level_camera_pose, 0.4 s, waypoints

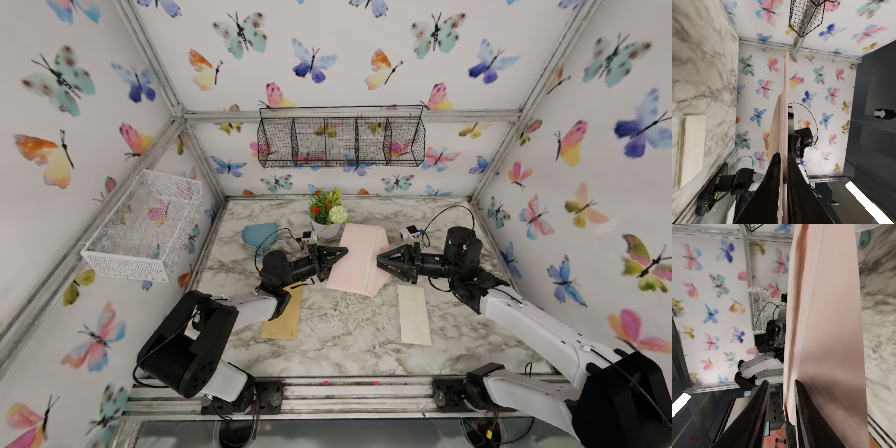R 119 539 317, -97 15 19, 15 99 -4, 24. L 17 563 358, 92 -9 37, -13 -99 7, 5. Camera 796, 0 77 63, 100 0 0
R530635329403515519515599496024 L504641340592491537487401507005

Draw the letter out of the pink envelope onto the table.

R523635334404514524514599496018 L504641339592491537487401507000
